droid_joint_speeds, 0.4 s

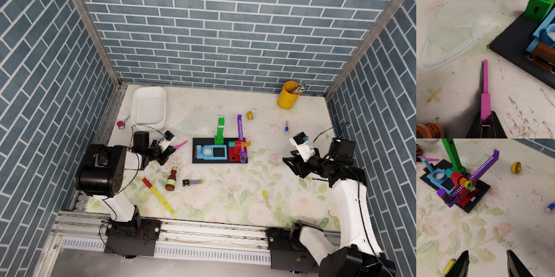R joints -13 60 47 -45 -37 -43, 267 -262 184, 55 50 -67, 66 -75 -1, 42. L joints 0 99 30 22 35 32, 346 212 19, 55 -57 -61, -71 -70 1, 9. Camera -107 35 911, 51 2 -86, 7 -100 2

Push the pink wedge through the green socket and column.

[0.00, 0.00, 0.00, 0.00, 0.00, 0.00, 0.53, 0.00, -0.01, -0.01, 0.01, 0.00, 0.00, 1.00]
